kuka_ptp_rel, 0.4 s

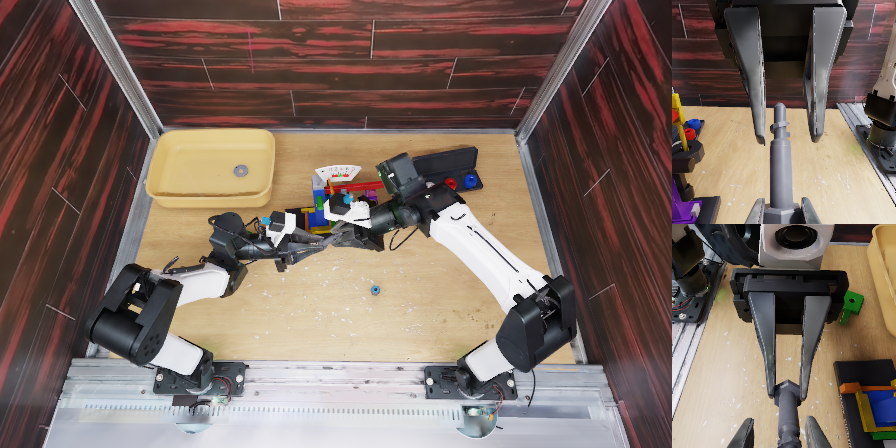R joints 31 89 79 -47 -47 -47, 246 -4 244, -8 82 -57, 100 8 -2, 29. L joints -23 87 28 60 64 -2, 248 38 208, 6 -100 0, -100 -6 2, 20. Camera -137 -15 981, 49 2 -87, 2 -100 -1

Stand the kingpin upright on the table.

R: PTP_REL {A1 0.78, A2 0.46, A3 -0.63, A4 1.77, A5 0.13, A6 0.96}
R: GRIP(27.5)
L: GRIP(0.0)
